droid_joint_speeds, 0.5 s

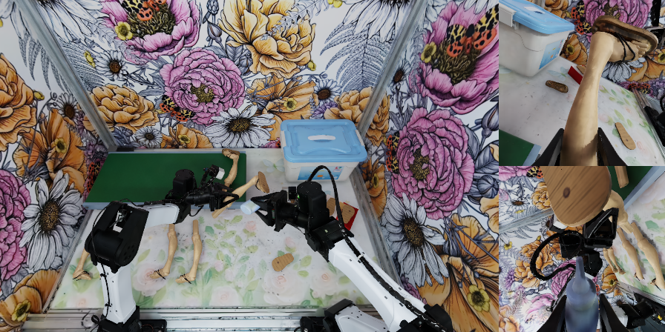R joints 24 65 48 -5 -34 95, 288 -72 264, 48 82 -31, -41 -10 -91, 29. L joints -20 117 63 38 61 -10, 395 -1 153, 13 -98 -13, -90 -17 41, 32. Camera -104 -49 901, 65 -1 -76, -1 -100 0

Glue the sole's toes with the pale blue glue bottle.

[-0.01, 0.21, 0.08, 0.10, -0.03, 0.06, 0.72, 0.00, 0.00, 0.00, 0.00, 0.00, 0.00, 1.00]
